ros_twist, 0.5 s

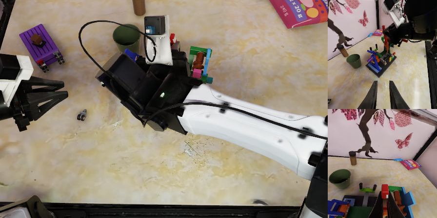R 359 -4 229, 92 -28 -28, -21 -94 26, 8. L 250 230 233, 44 -84 -30, -89 -46 0, 22. Camera -2 12 712, 41 1 -91, 1 -100 -1

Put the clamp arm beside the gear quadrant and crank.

right_twist: {linear: {x: -0.009, y: -0.045, z: 0.004}, angular: {x: 0.60, y: -0.12, z: -0.03}}
right_gripper: {position: 0.000}
left_twist: {linear: {x: 0.000, y: 0.000, z: 0.000}, angular: {x: 0.00, y: 0.00, z: 0.00}}
left_gripper: {position: 0.021}
